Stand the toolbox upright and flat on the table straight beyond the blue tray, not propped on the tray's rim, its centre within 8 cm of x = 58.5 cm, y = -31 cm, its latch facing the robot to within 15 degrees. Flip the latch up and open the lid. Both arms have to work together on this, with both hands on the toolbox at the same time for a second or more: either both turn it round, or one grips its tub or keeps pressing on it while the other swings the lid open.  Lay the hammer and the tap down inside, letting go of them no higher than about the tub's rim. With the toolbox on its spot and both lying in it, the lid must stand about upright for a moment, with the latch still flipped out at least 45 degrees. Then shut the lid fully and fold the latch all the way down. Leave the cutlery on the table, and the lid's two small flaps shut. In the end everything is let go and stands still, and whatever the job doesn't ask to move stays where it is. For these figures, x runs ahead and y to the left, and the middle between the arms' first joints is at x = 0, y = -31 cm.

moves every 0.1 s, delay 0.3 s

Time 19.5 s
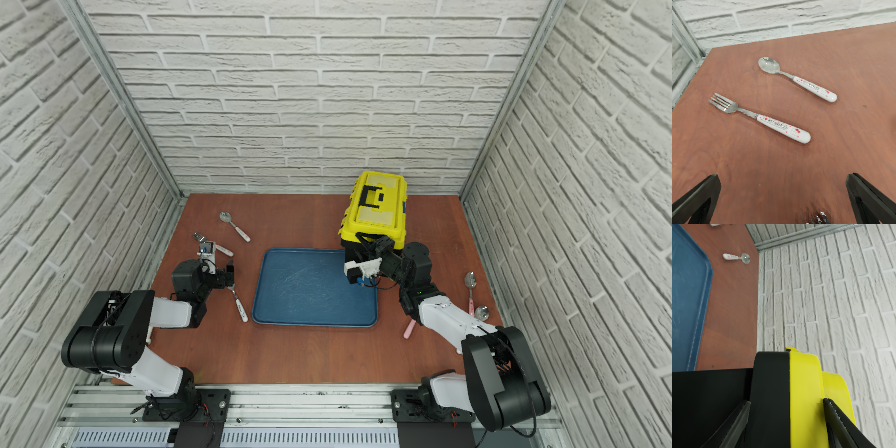C552 R510673371437516576506403525053 L406707374493546588599511502090

R511508546501538495490
R513509547500539495490
R516509547500538495490
R519510548500538494490
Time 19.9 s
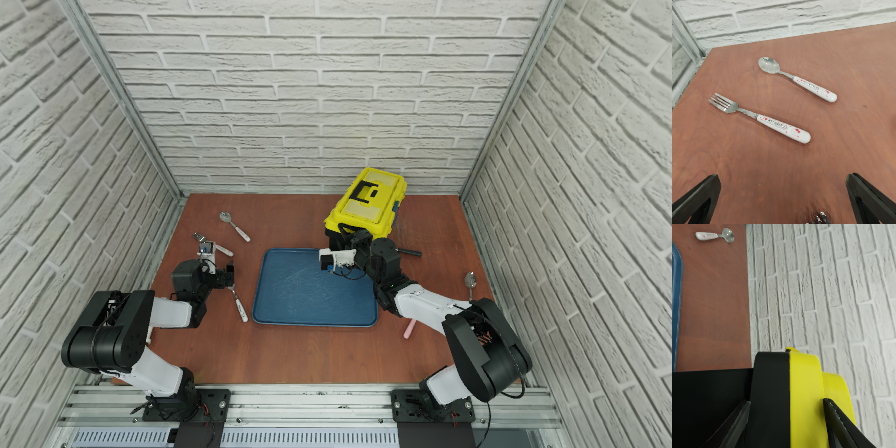C552 R499673380450516585511404524053 L406707374493546588599511502090

R521510548500539494490
R523510546500538494490
R525511546499539494490
R526511547499539493490
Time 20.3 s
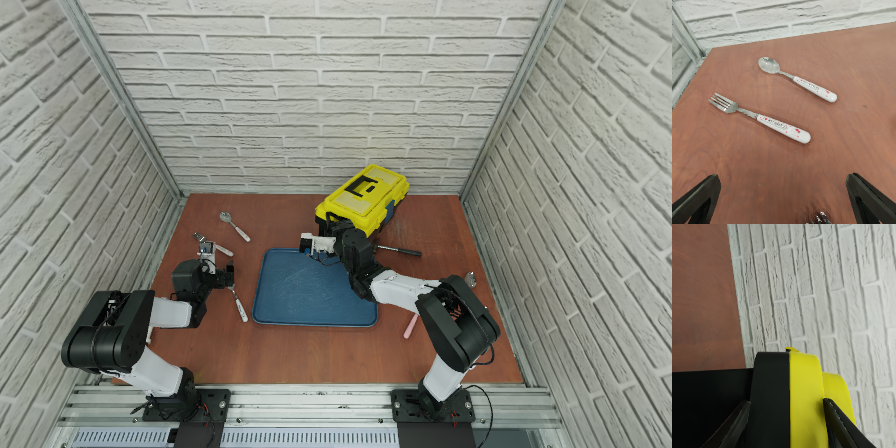C552 R492673390465516592515404522053 L406707374493546588599511502090

R528512546499538493490
R530515545499538492490
R530518543499538491490
R530519539499536491490
